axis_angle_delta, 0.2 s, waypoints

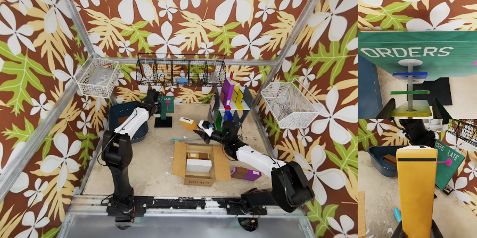R 340 -53 219, 51 83 -22, 85 -44 28, 25. L 523 200 191, 71 2 -70, 3 -100 0, 41. Camera -130 44 880, 63 0 -77, 1 -100 1

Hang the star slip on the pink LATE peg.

right rotation: -0.74 -0.57 0.35 0.1; gripper: 0.0
left position: -0.2 0.0 -0.1; rotation: -0.21 0.96 -0.17 0.4; gripper: 3.2
